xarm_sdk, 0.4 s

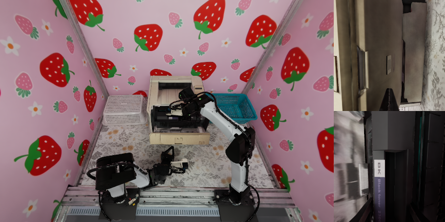R 393 -15 210, 32 35 -88, 94 0 34, 49. L 219 31 132, 93 -34 -10, -11 0 -99, 0. Camera -127 55 888, 64 1 -77, 1 -100 0
right.set_servo_cartesian([393.5, -14.7, 210.0, 158.8, -19.0, 97.2])
right.set_gripper_position(436)
left.set_servo_cartesian([219.4, 30.8, 132.2, -96.0, -2.2, -109.8])
left.set_gripper_position(0)

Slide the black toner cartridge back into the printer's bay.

right.set_servo_cartesian([393.7, -14.3, 208.0, 158.9, -19.1, 97.3])
right.set_gripper_position(570)
left.set_servo_cartesian([219.4, 30.9, 132.1, -95.9, -2.3, -109.8])
